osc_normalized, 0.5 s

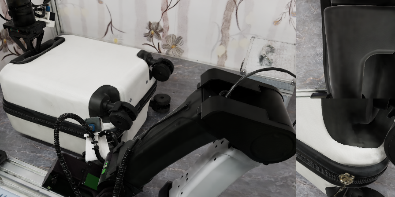R 89 -74 111, 81 47 -34, 53 -85 8, 26. L 266 267 211, -2 -2 -100, 0 -100 2, 28. Camera -301 -367 642, 72 32 -62, 41 -91 0

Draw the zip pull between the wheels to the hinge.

[0.048, 0.041, -0.006, -0.003, -0.013, -0.010, 0.44, 0.000, 0.000, 0.000, 0.000, 0.000, 0.000, 0.66]
